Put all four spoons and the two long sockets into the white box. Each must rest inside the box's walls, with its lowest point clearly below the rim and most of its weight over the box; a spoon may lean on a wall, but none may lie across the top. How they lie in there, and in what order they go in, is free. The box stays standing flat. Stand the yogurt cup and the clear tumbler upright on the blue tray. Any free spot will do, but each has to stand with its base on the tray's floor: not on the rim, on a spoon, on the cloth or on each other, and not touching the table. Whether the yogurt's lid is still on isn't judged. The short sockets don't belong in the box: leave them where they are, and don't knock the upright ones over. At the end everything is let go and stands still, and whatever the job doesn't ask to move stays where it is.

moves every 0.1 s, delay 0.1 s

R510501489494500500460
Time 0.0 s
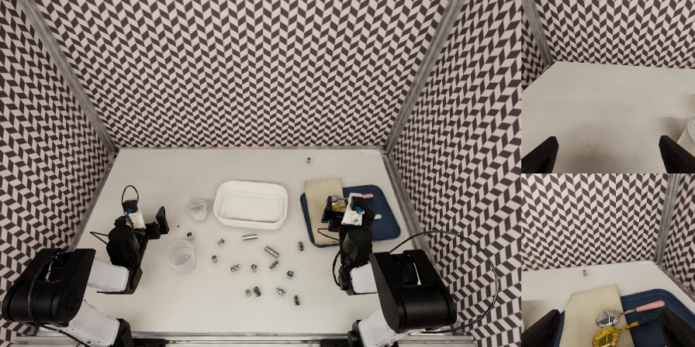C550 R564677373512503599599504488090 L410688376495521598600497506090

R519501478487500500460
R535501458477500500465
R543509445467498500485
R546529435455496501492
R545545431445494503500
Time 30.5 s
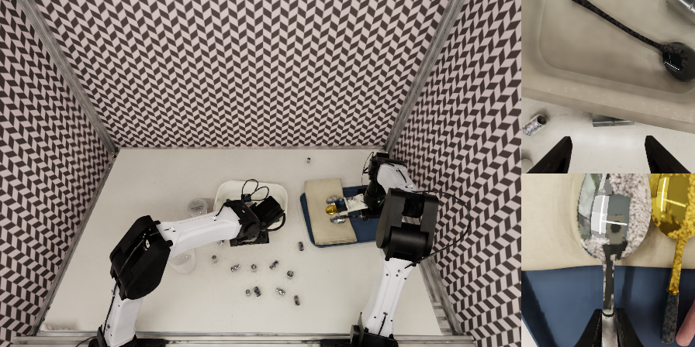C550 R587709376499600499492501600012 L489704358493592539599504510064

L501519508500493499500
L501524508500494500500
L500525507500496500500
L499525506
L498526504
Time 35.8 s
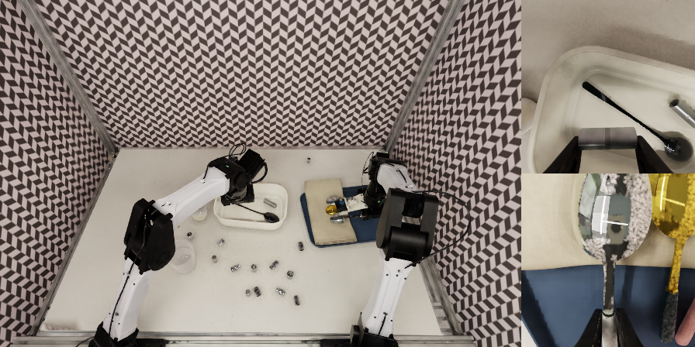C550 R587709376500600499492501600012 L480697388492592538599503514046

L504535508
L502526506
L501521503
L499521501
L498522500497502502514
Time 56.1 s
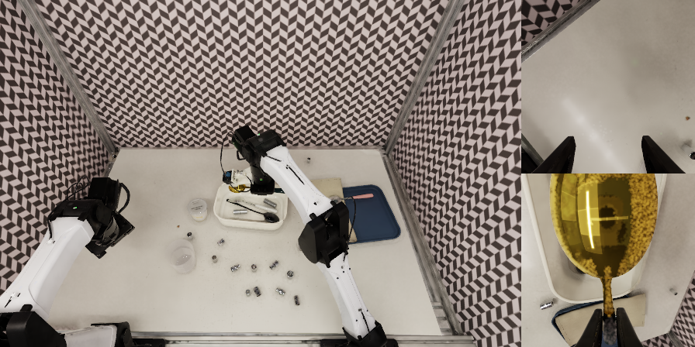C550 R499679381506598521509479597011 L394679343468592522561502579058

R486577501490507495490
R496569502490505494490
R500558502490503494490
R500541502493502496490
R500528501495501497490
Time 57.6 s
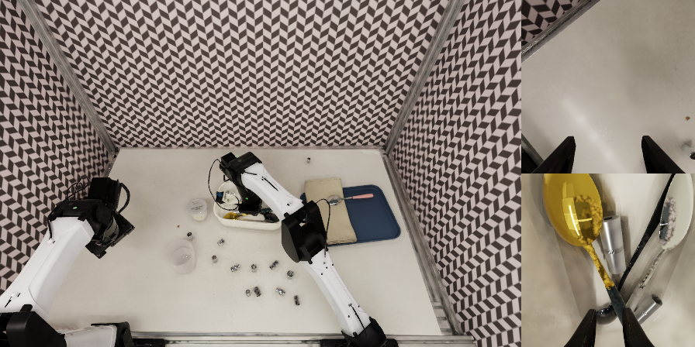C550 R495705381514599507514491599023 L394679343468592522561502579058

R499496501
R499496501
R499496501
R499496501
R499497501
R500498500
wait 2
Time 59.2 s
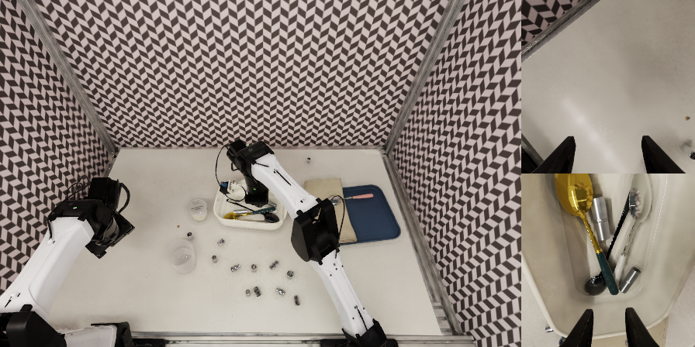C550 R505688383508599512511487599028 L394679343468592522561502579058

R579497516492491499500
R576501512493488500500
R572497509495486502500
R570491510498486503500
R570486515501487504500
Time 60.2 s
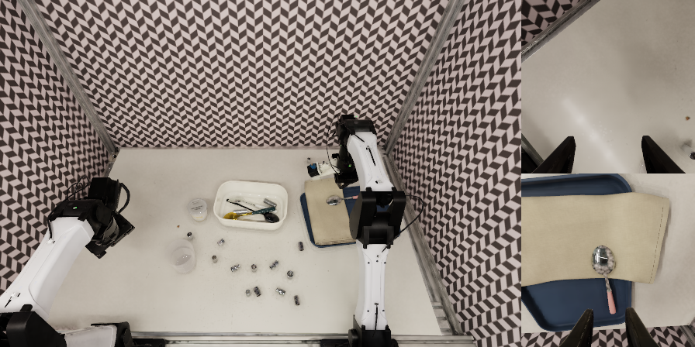C550 R572686396504600507496493600028 L394679343468592522561502579058

R550544510495486503500
R528545506494489503500
R512538506496491503500
R499523506499494502500
R496512505500496501500
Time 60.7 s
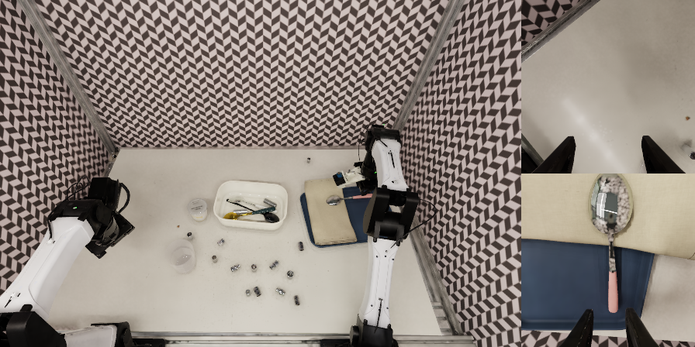C550 R587700397501600501487499599028 L394679343468592522561502579058

R496508503
R496508500
R496508500
R496508500
R496508500
R496508500
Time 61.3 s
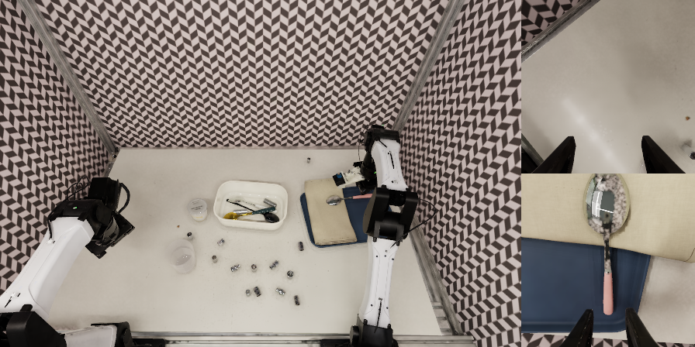C550 R587700398501600502485498599028 L394679343468592522561502579058

R497507499
R498503500
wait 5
R501507500500501501500
R502514500499502501500
R502518499
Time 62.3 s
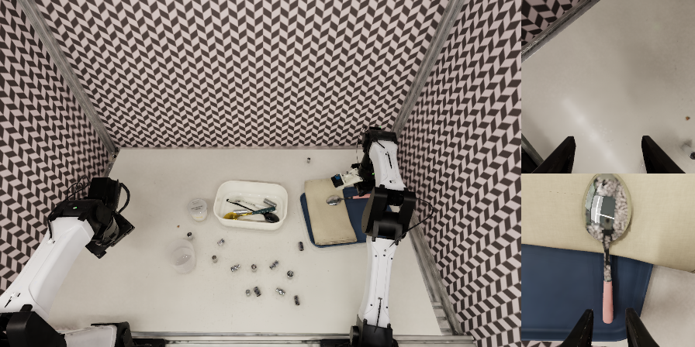C550 R586704398500600500485500599028 L394679343468592522561502579058

R503518500
R503518501
R504515502
R504514503
R504514502
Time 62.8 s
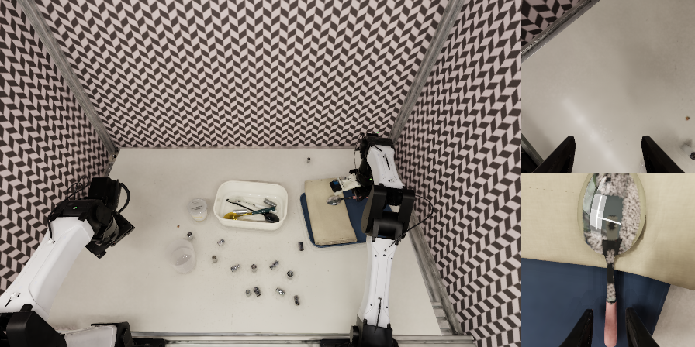C550 R586711397499600498485502599028 L394679343468592522561502579058

R504512503
R504512503
R503510502
R503510502
R503509502
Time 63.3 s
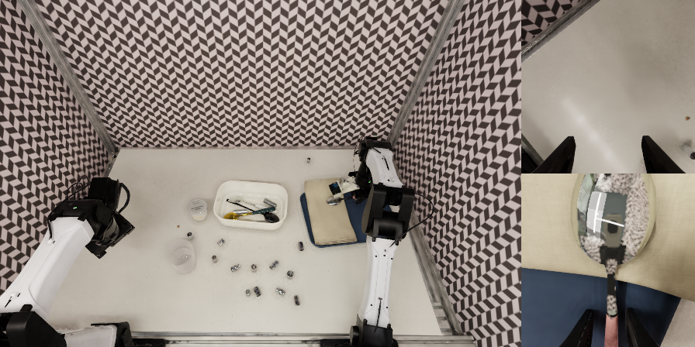C550 R586713397499600499485501599028 L394679343468592522561502579058

R503509502
R503509502500502500472
R503509502500502500472
R503509499499502500490
R503509499499502500491
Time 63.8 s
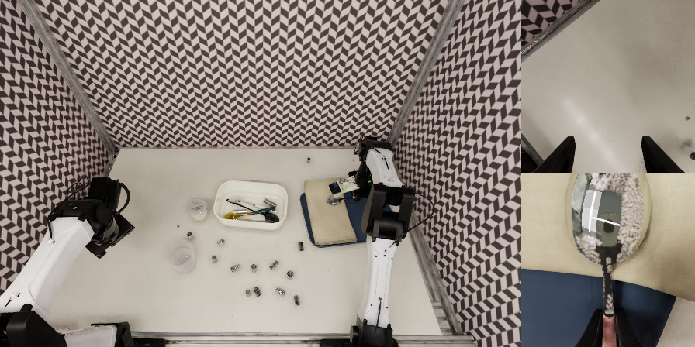C550 R586713398499600500485500599011 L394679343468592522561502579058

R503509499499501500491
R502509500
R501509500
R501509500
R501496500
R501483500
R501483500
R501484499
R501485496
R501486496
R501486498
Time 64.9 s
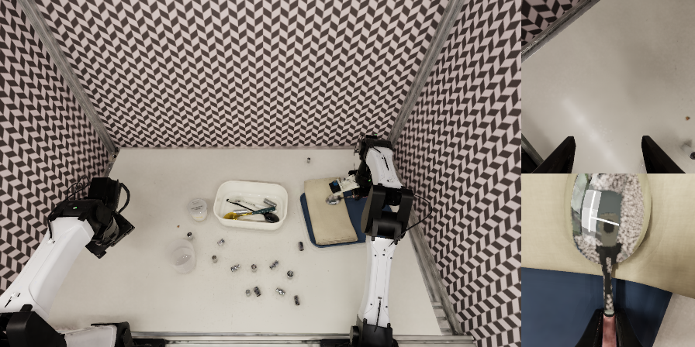C550 R586712399499600499485501599010 L394679343468592522561502579058

R501486498
R501487499
R501490499
R501492499
R501493501
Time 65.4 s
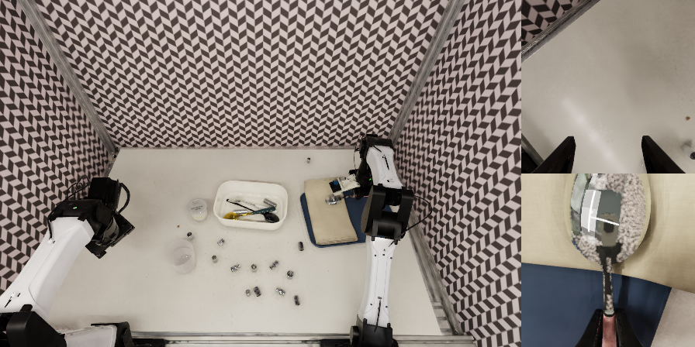C550 R586711398499600498485502599010 L394679343468592522561502579058

R501493502
R502493502
R501495502
R501495501
R501495501
R500495502
R500496502
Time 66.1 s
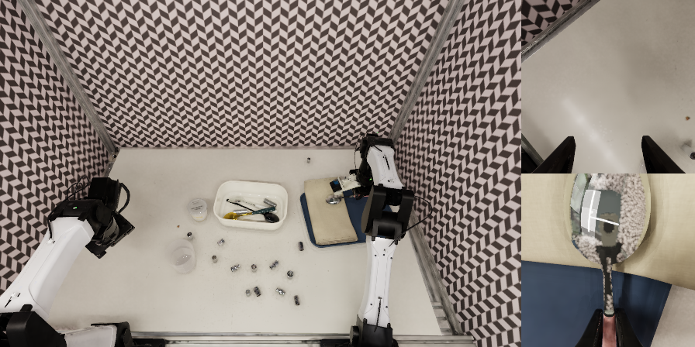C550 R586710398499600498485502599010 L394679343468592522561502579058

R500497501
R500497501
hold
hold
R500503500
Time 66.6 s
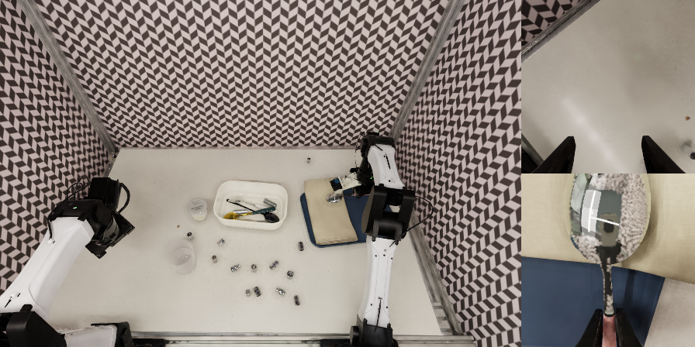C550 R586708398499600499485501599010 L394679343468592522561502579058

R500503500
R500503500
R500503500
R500490500502500499491
R500477500504500499491
R498453500507503499491
R496433500510505499491
R472434496507508501491
R448445491503509503491
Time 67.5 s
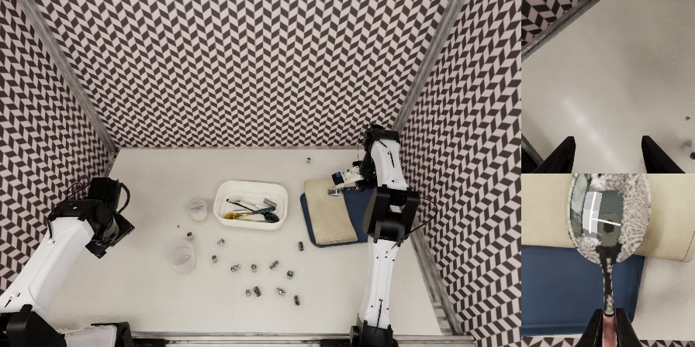C550 R586693399501600509490491599010 L394679343468592522561502579058

R425467486497508504491
R410485483493507505491
R409495483493507504491
R415497483494509503491
R420496485498510503491
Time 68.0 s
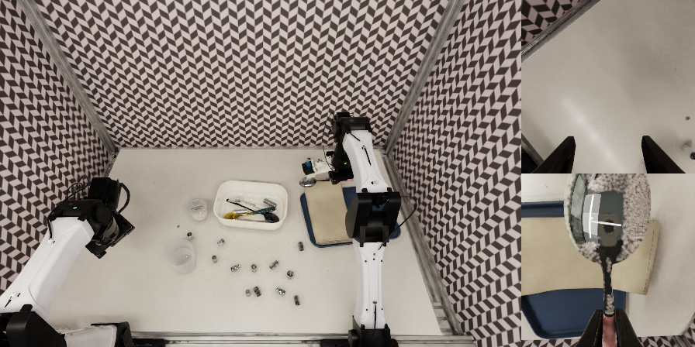C550 R553685395499600505495495600010 L394679343468592522561502579058

R420496487501511503491
R419498488503511504491
R418498489505512505491
R418498491507512506491
R418499493508512507491
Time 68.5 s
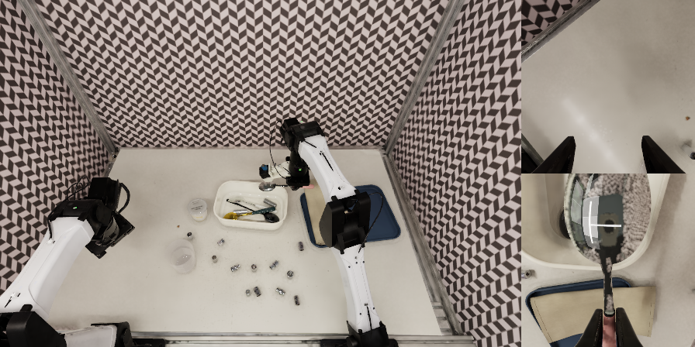C550 R520684390496600508503492600010 L394679343468592522561502579058

R427514495506511506491
R435529498503510504491
R459545503499508501491
R480562506495507498491
R494563507493505495491
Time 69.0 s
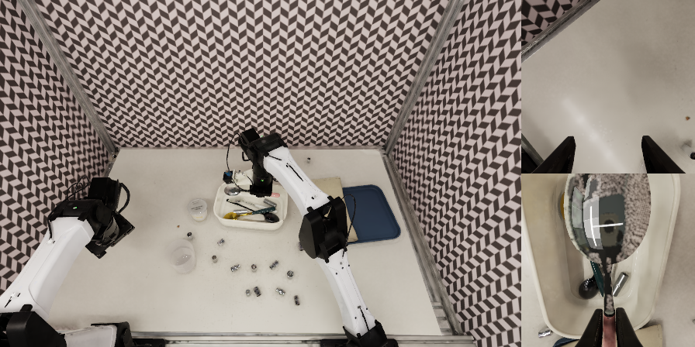C550 R497690386492599511511490599010 L394679343468592522561502579058

R499556506493503495491
R499539506495502496491
R498523506498501498491
R498512506
R500510504
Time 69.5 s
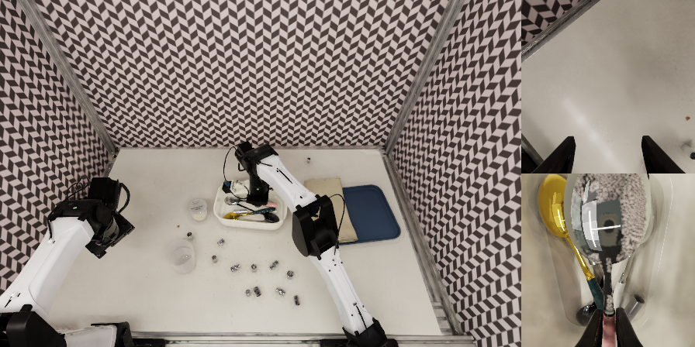C550 R497702387495600506513495599010 L394679343468592522561502579058

R500511503499500499518
R500511503499500499518
R501512503499500498514
R502513500
R502510499
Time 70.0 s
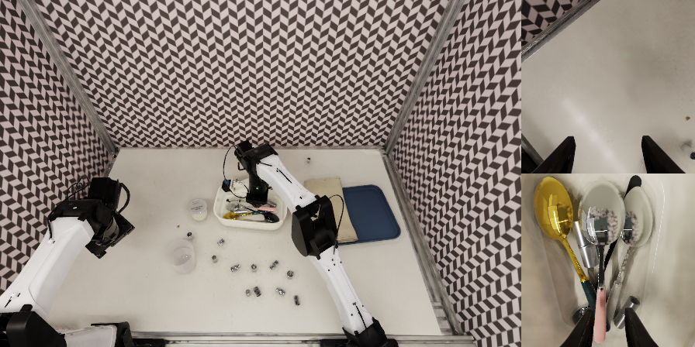C550 R497703388496600506513494599027 L394679343468592522561502579058

R501504499
hold
R500498500
hold
hold
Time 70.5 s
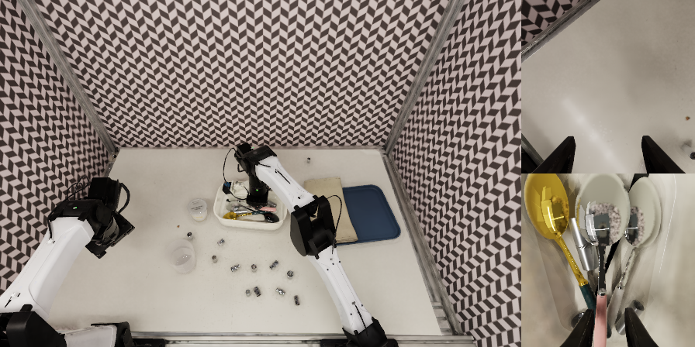C550 R497704388497600505513495599027 L394679343468592522561502579058

hold
R500485500503500502500
R499470500505500504500
R494451499505505512540
R488431500506510520540
R462431495507515528540
R437442489507517531524
R414463484506516531514
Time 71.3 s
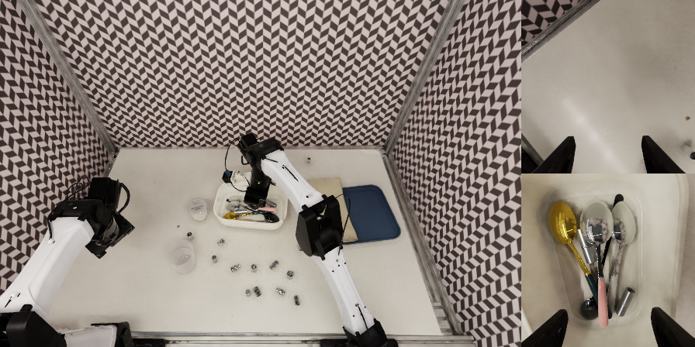C550 R493690387482598512527494596088 L394679343468592522561502579058

R396479481506513530500
R396491483506513531500
R405493488507516533500
R432493499508515529500
R450485508510513526500
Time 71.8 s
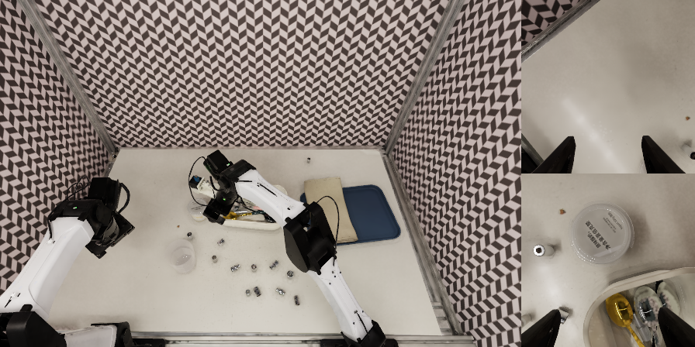C550 R460698376461591517542501591090 L394679343468592522561502579058

R467470515510509522500
R475461514510505518500
R479459512510502515500
R483461509509500513500
R485463506508499511500
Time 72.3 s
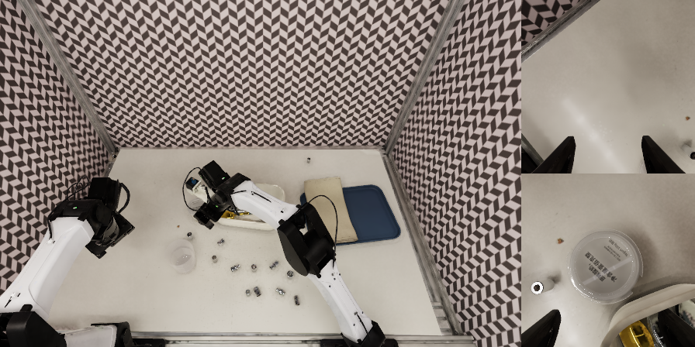C550 R456700379455586524550502586090 L394679343468592522561502579058

R486465505508498510500
R487468504507498509500
R490477502505498507500
R495493499502499502500
R499507497
